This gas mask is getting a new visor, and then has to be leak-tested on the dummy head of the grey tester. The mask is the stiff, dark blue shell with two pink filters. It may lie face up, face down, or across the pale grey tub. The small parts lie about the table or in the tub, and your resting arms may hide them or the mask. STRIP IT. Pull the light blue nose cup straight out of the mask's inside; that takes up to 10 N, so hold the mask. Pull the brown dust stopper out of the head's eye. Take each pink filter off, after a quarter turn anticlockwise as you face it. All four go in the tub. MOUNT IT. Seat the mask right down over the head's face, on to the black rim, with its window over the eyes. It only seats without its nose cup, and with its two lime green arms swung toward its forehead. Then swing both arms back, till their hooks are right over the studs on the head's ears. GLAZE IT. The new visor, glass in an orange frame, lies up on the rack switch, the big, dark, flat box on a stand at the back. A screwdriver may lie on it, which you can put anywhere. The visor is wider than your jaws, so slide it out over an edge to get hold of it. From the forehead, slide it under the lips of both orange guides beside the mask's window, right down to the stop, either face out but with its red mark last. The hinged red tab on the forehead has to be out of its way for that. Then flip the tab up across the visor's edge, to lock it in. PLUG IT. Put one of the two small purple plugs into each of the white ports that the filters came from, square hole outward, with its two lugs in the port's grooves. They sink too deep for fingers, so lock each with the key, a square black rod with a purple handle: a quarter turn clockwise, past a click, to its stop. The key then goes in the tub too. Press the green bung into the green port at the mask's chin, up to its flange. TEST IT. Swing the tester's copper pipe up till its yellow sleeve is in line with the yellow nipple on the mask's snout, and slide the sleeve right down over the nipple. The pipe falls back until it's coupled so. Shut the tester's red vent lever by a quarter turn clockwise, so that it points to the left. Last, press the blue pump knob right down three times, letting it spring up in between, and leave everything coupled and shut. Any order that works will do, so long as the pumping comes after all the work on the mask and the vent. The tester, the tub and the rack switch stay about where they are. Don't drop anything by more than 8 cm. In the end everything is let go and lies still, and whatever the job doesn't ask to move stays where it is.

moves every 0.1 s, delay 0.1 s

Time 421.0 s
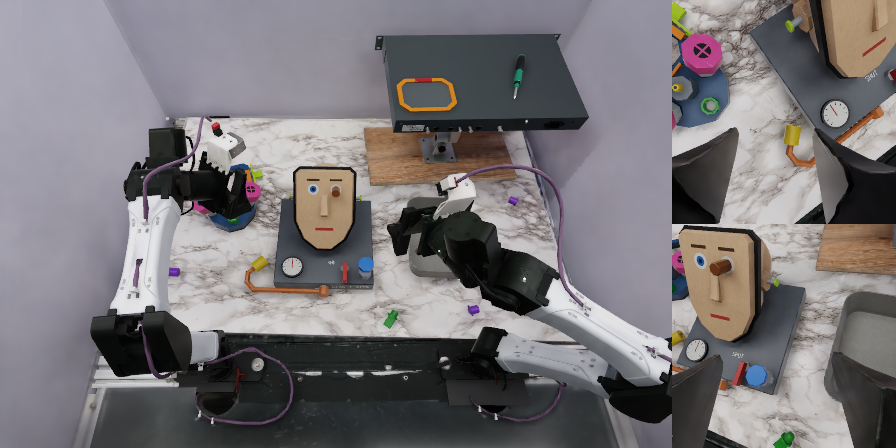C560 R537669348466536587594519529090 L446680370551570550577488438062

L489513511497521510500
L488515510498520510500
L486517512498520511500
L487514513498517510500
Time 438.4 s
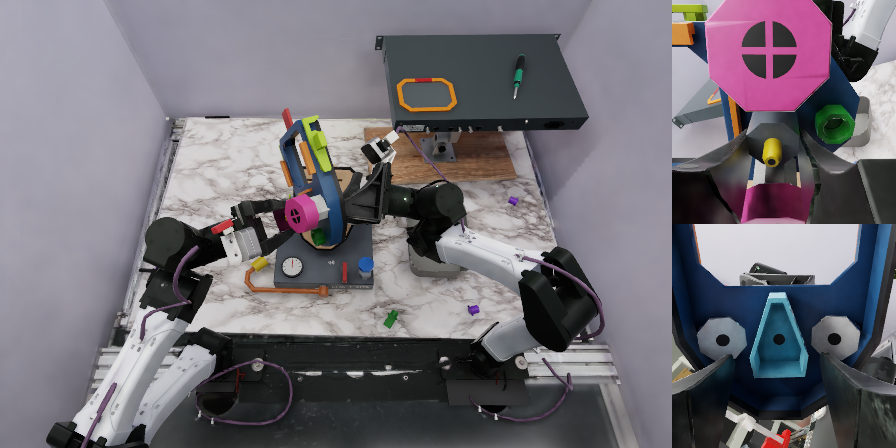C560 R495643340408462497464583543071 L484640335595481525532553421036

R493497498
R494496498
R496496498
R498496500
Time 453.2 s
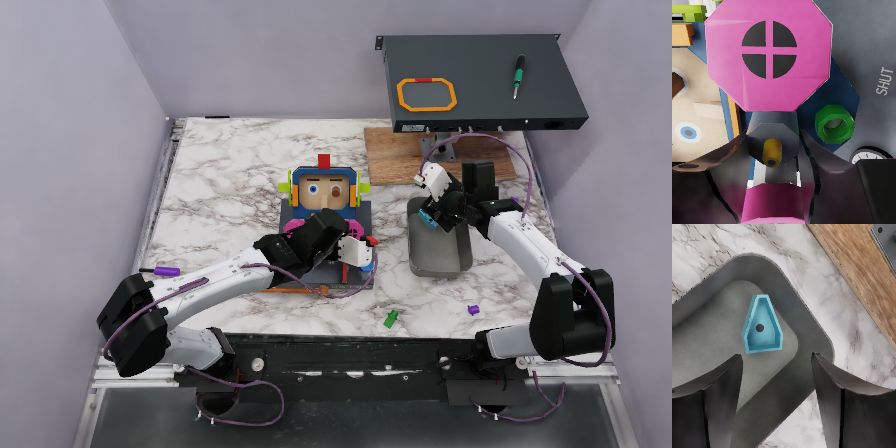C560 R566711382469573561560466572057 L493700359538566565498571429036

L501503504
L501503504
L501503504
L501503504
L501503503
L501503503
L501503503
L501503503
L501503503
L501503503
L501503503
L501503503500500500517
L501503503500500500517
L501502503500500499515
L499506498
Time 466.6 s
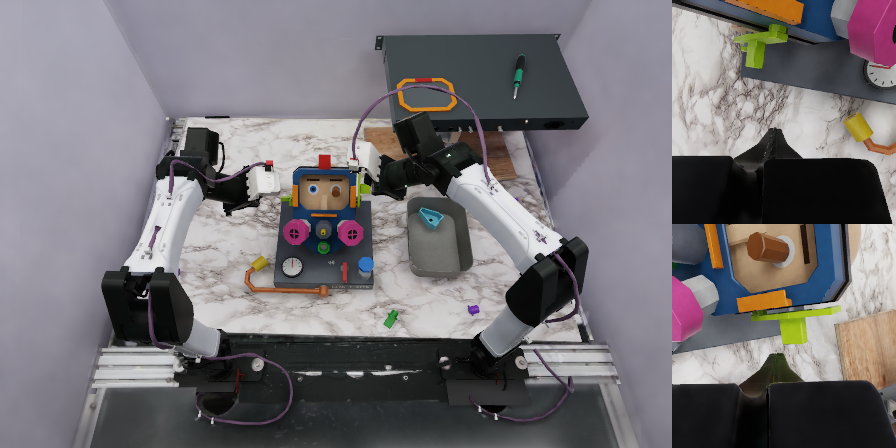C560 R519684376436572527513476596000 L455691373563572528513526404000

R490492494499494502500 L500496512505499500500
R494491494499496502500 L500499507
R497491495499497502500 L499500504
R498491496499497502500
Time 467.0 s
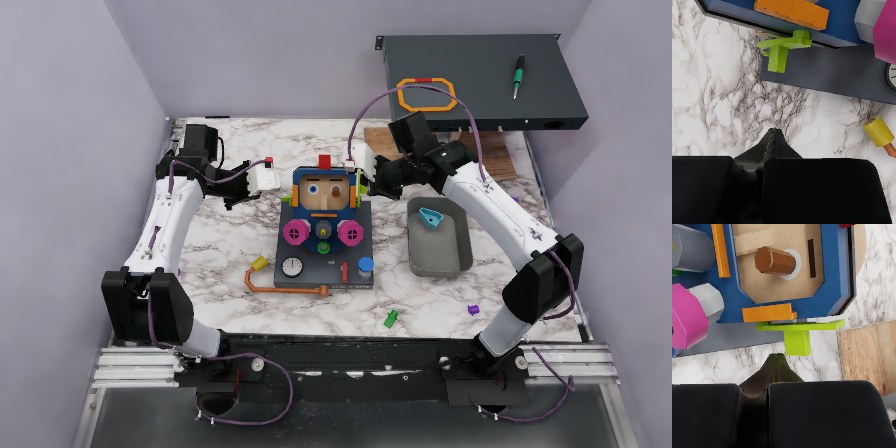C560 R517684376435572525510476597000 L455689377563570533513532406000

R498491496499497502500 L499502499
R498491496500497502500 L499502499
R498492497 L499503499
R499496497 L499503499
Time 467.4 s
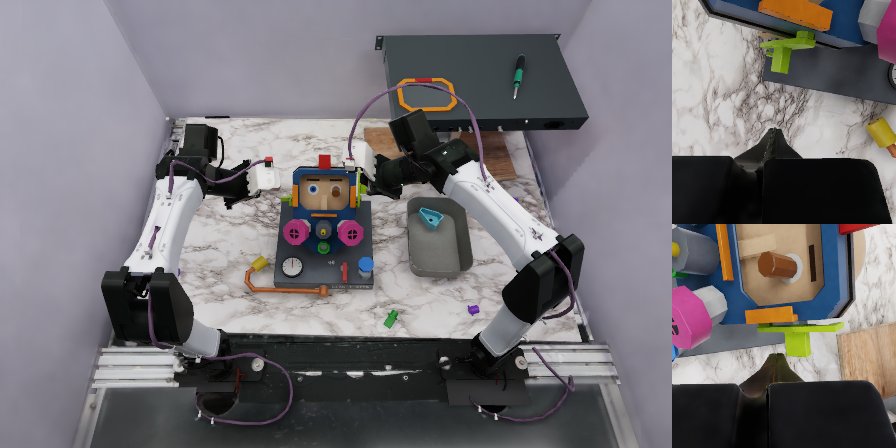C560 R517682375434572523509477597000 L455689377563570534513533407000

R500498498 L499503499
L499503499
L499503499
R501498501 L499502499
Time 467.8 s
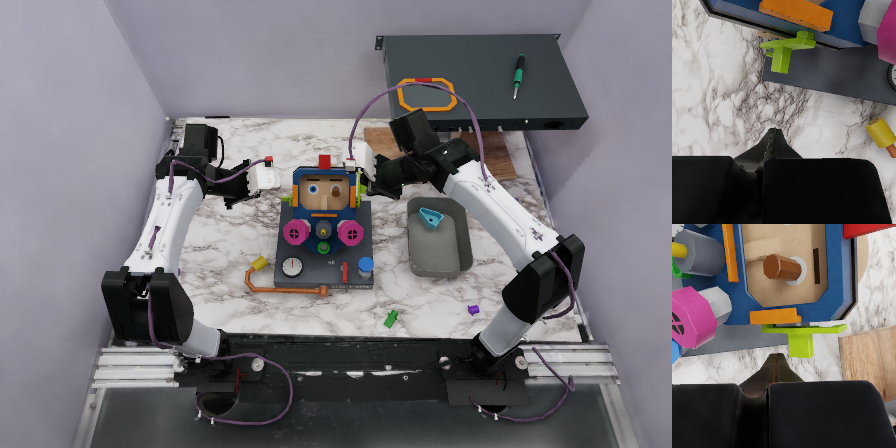C560 R516682375433571522508477597000 L455689377563570534514532406000

L499502499
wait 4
R500503504
R500507507
R501510510
R500514513501499501500
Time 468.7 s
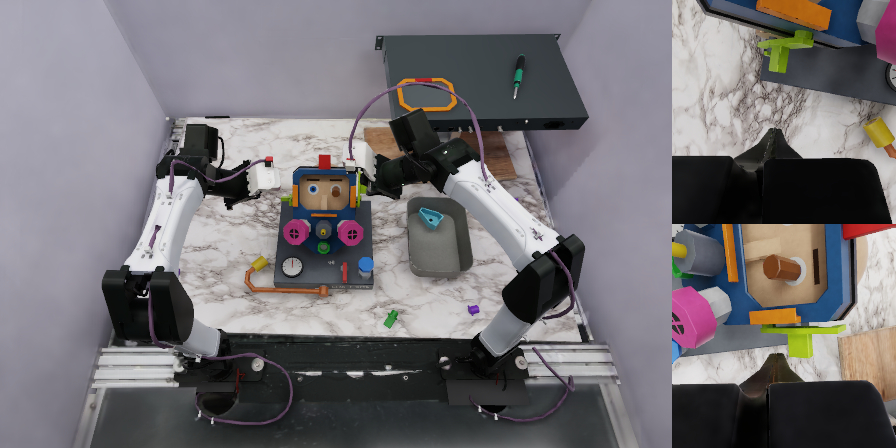C560 R516682375433571522507477597000 L455689377563570533514532406000

R500517516
R500520519
R500523519
R500524518
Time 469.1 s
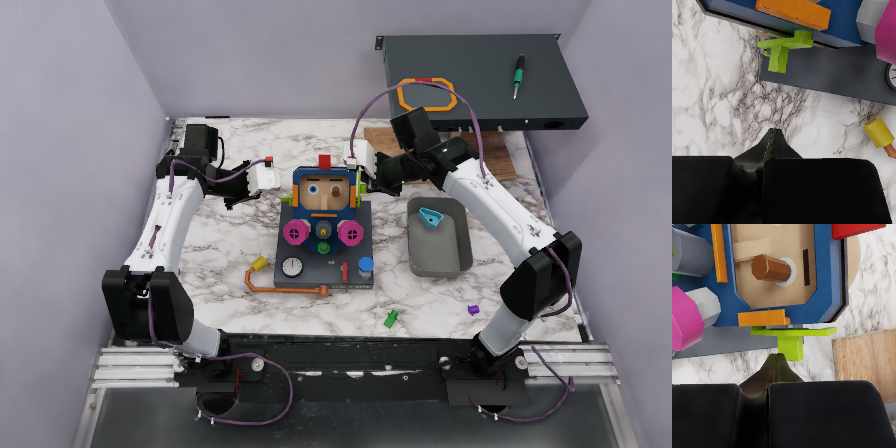C560 R516683378432570522507475597000 L455689377563570533514531406000

R500524517
R500524516
R499525515500500501500
R499527515
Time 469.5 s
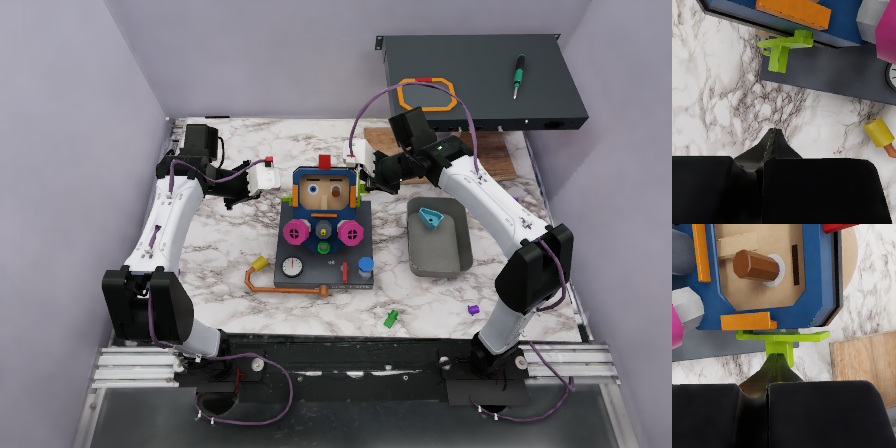C560 R516686381432570522506476597000 L455689377563570533514532406000

R500531514
R501533511
R502534507
R502533504
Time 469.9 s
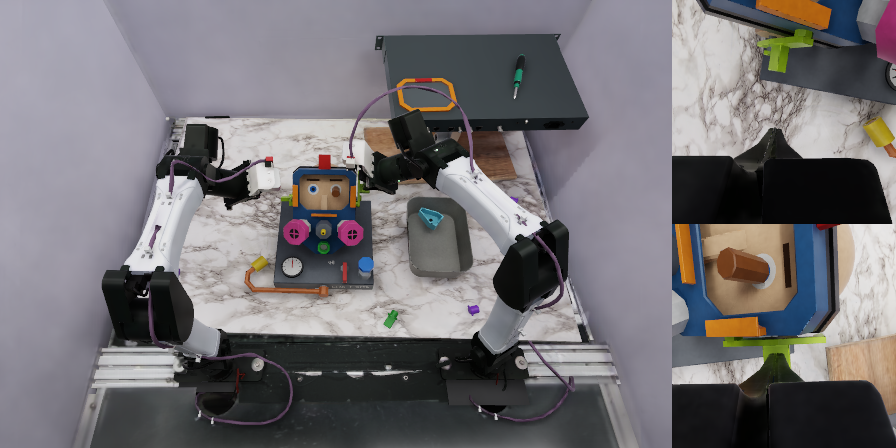C560 R515690384431569523506474596000 L455689377563570533514532406000

R502530502
R503528499497501498500
R504527497497501498500
R504528495496501498500
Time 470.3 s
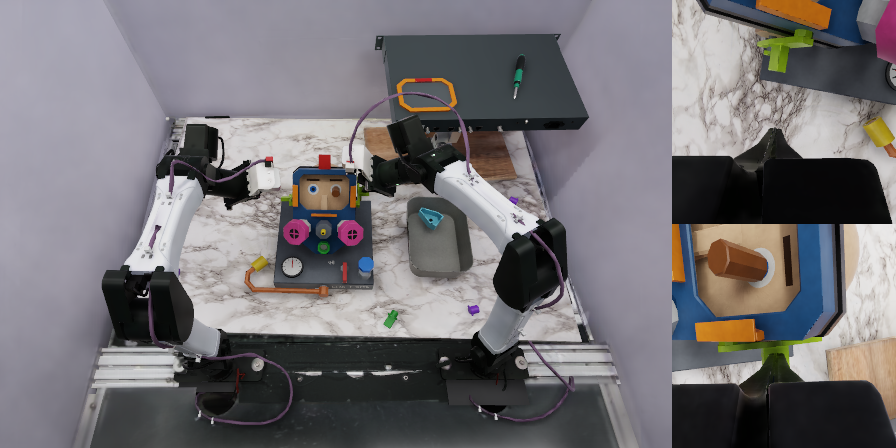C560 R515693384431568524506473596000 L455689377563570533514532406000

R504527493496501498500
R504523493496501498500
R504519493496501498500
R504516494496501498500
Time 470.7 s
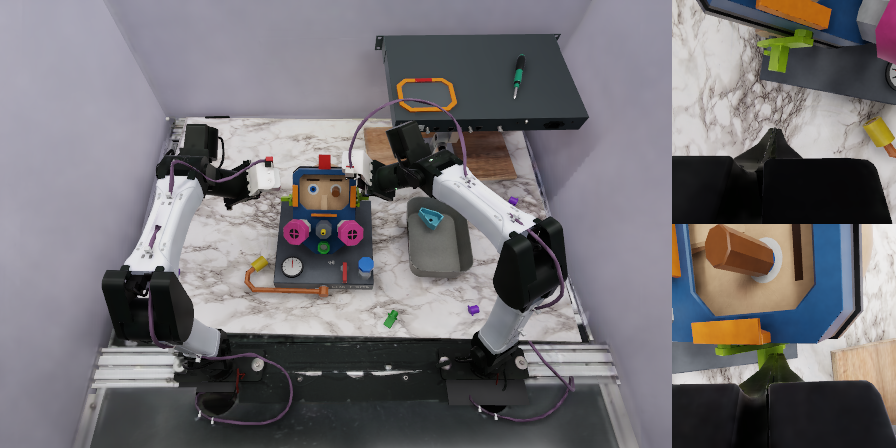C560 R515697384431568523506473596000 L455689377563570533514532406000

R504514494497501498500
R504514494497501498500
R504514494497501498500
R505513494496501498500
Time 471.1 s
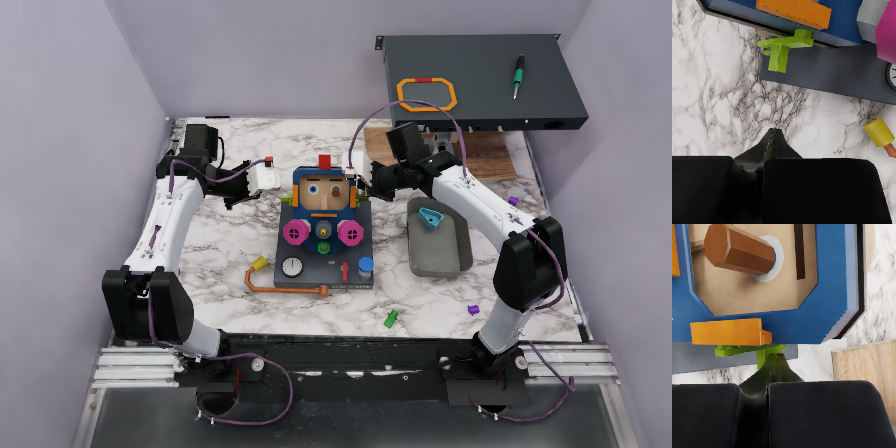C560 R515698384431568523506473596000 L455689377563570533514532406000

R504508496497501498500
R504506495497501498500
R504506495497501498500
R504506495497501498500
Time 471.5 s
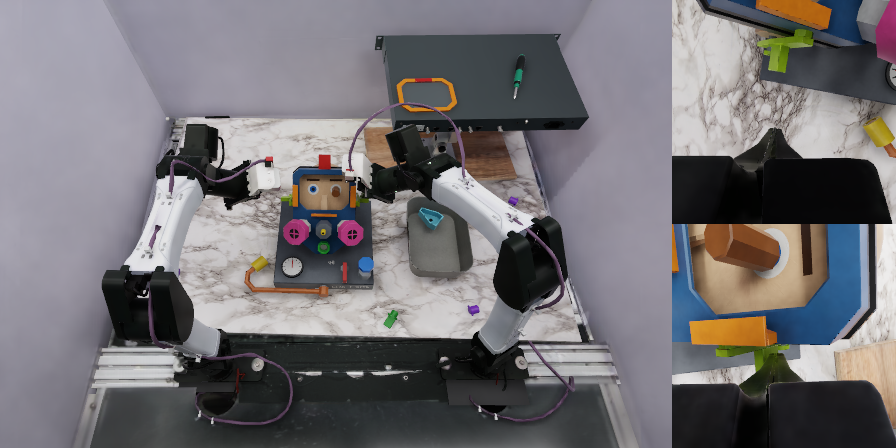C560 R515699384431568523506473596000 L455689377563570533514532406000

R503506495497501498500
R503505495497501498500
R503506495497501498500
R504505496497501498500
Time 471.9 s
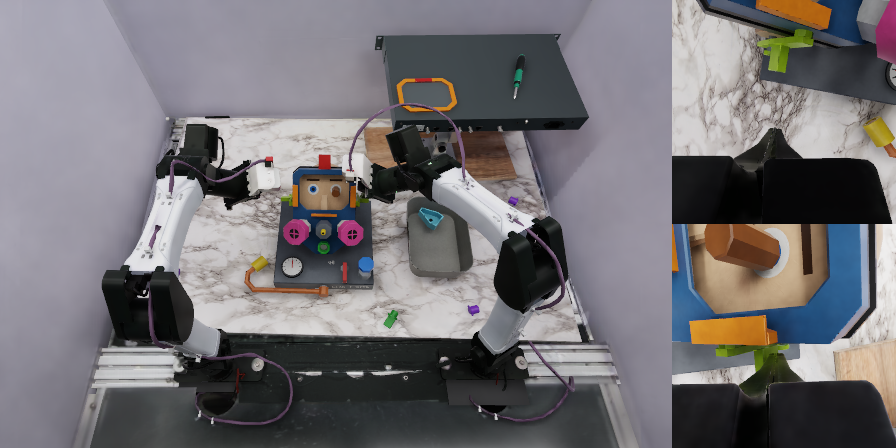C560 R515699384431568524506473596000 L455689377563570533514532406000

R504505496497501498500
R503505496497501499500
R502504497
R501504497
R501504497
R501504497
R501504497
R501504497
R501503497
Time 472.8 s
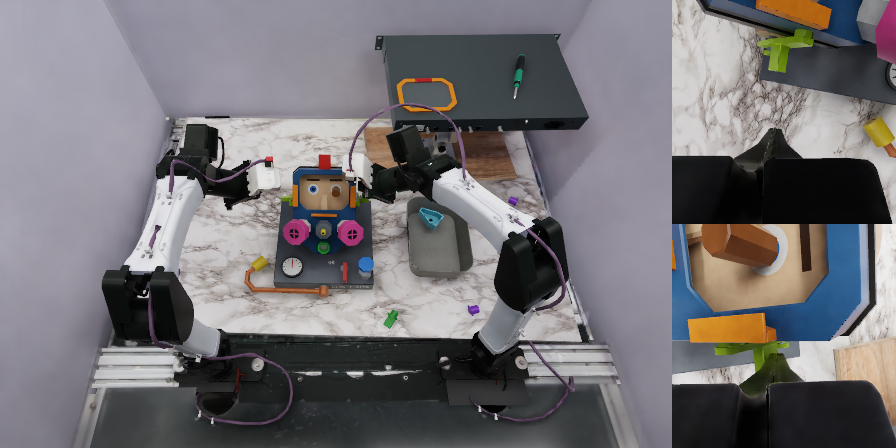C560 R516699384431568524507473596000 L455689377563570533514532406000

R501503497
R501503497
R501503497
R502496502498500499540 L493506499500493502500
R503490507498500499540 L486513499500486503500
R504483511497499499536 L480519498500479504500
R502485508495497499507 L476520498501475505500
R496472502504496500500 L477514502503476505500
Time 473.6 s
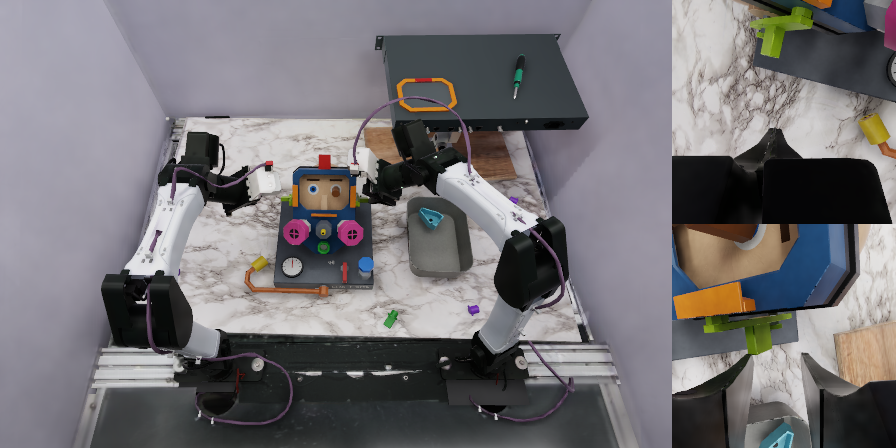C560 R520700383436574521510481598040 L452694375557573537522529407000

R491448504518497504500 L478510505503478504500
R490432499527497505500 L480509506503480503500
R489430506530497506500 L485507506503484502500
R487430503533498505500 L485508504503484503500
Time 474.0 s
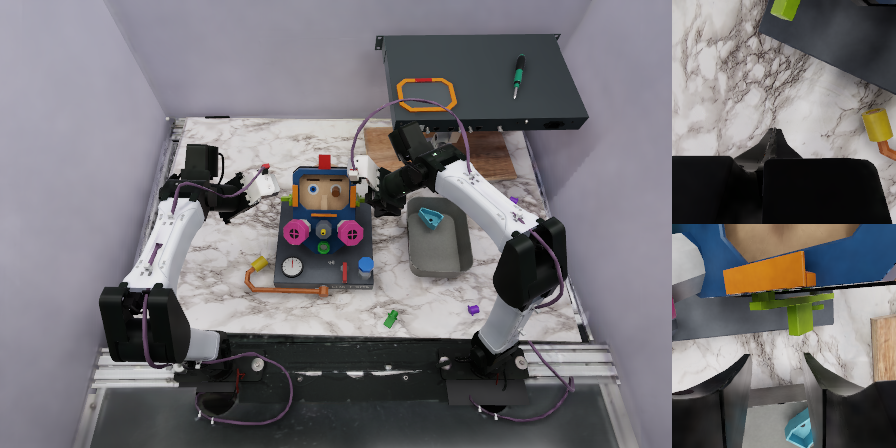C560 R523698375440579515507487599041 L447699375546576546538531413000

R485436504534500503500 L484508503503483503500
R485441501534501501500 L482509502503482503500
R476439502539501501500 L479512502503479504500
R471437506543502501500 L476514502504476505500
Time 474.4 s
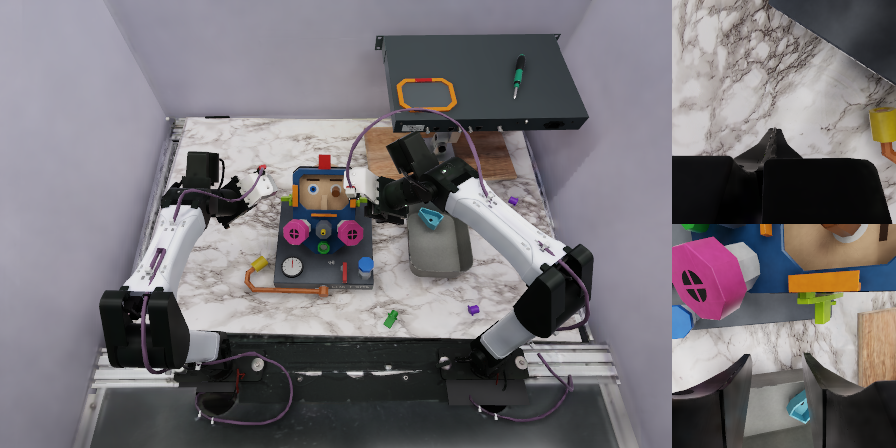C560 R522690366444580524503474596041 L443703375536578552549531419000

R461447514546504501500 L473517502504474505500
R453453524546505503500 L474516502504474505500
R458456534540506507500 L480509504505479504500
R461457541536506510500 L484504506506483503500
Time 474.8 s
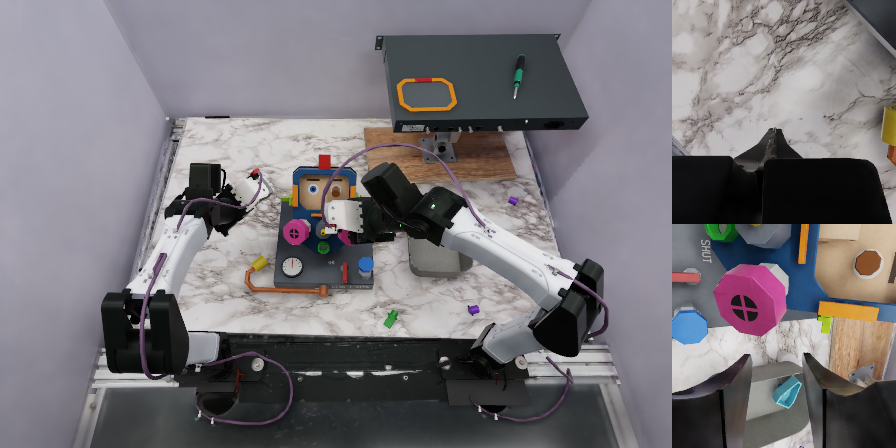C560 R515688358453579539492452588041 L436709373520580556563533430000

R461458543532506513500 L488501506506486503500
R460462541530504513500 L491501505505489502500
R459463535527502513500 L493502503504491502500
R460460532525501514500 L495502502504492502500
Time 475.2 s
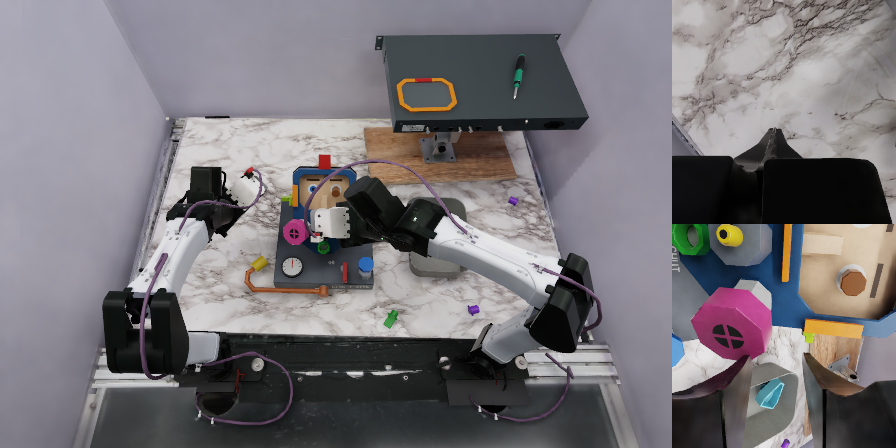C560 R512690361459575552493441580041 L432711374511580559570536439000

R460462531523500514500 L496503502504493501500
R457464531522499516500 L497503501503494501500
R455466532522498516500 L498502502504495501500
R453467532521498517500 L498501502504495501500
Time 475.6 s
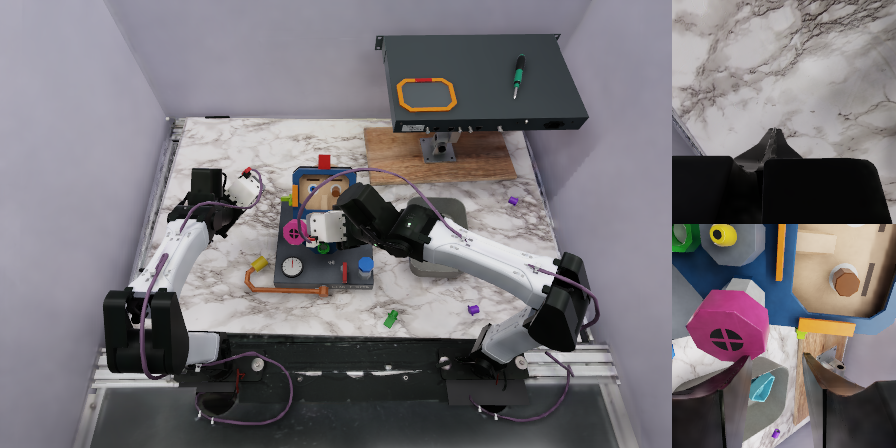C560 R511689362463573557492436576042 L431712374507580560573537443000

R451469533521497518500 L498502502503496501500
R451469532519497519500 L500501502503497501500
R451469531518496520500 L501500502503498501500
R451468531517496522500 L501500502503498501500
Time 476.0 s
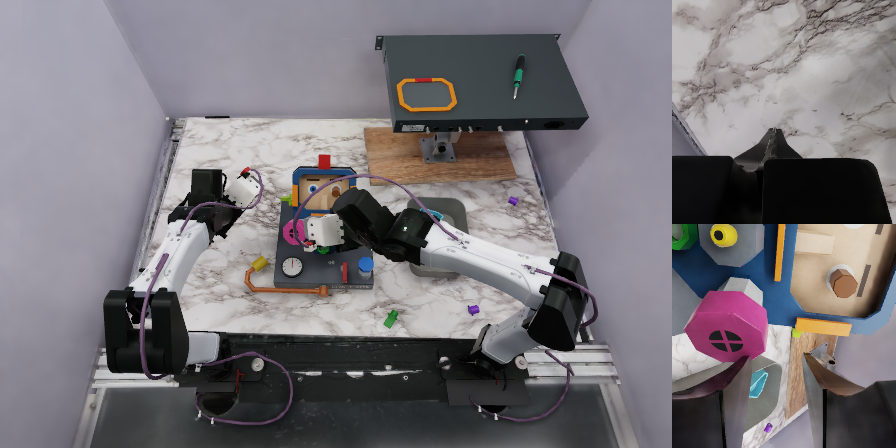C560 R511689362466572560489433574042 L430712374504579561574538445000

R451467531517496522500 L501500502503498501500
R451468531516496522500 L502500502503499500500
R451468531516496522500 L502500502
R451467531516496522500 L501499502
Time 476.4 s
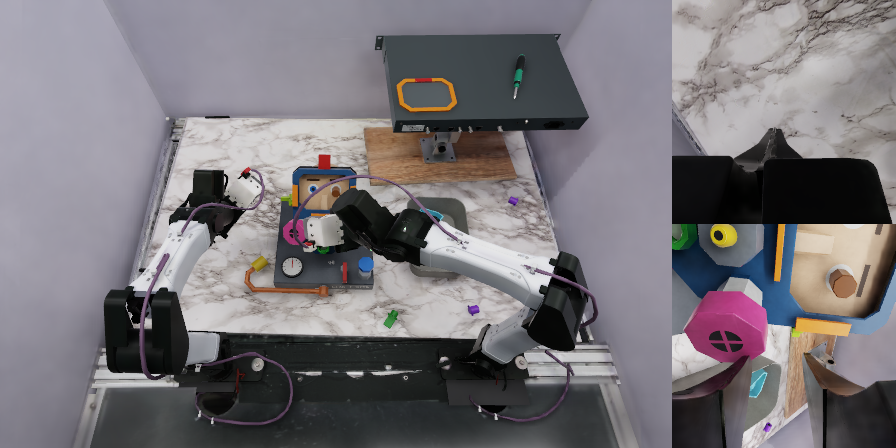C560 R511689362466572561489433573042 L430713374504579561575539446000

R451467531516496522500 L500497502
R451467531516496522500 L500497501
R451467531516496522500 L500498500
R451466531517496522500
